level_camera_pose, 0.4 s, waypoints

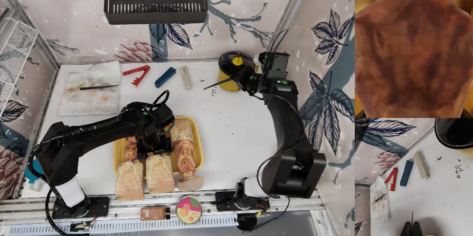R 216 622 540, -44 57 69, 67 72 -16, 1. L -70 796 292, 17 97 -19, 97 -13 19, 78. Camera 883, 1 86 50, 100 -1 0
R554656385456557569567572484001 L482699323517597481597487519078

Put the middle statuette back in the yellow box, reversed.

R554655385455557569567572484000 L483700320516596476598489519036
